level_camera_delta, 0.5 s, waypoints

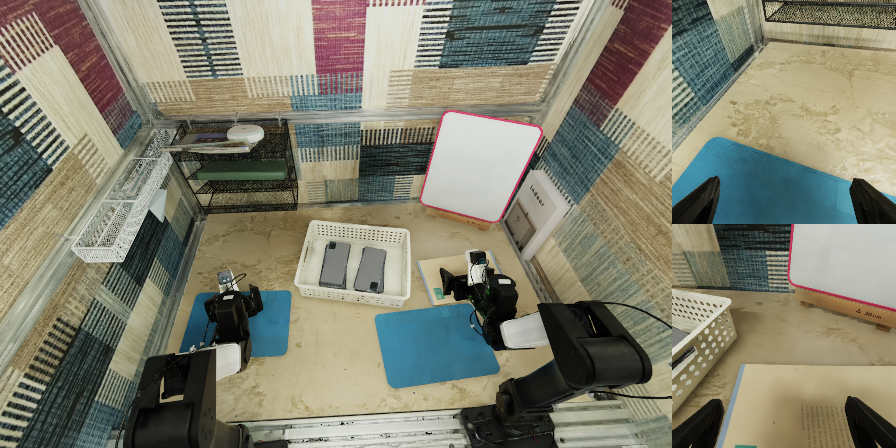R 339 780 489, -18 31 93, 98 1 18, 92. L -305 784 422, -34 43 84, 93 6 35, 92. Camera 879, -2 76 65, 100 2 0

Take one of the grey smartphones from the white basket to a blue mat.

R496494494487501498500 L507467501491508498500
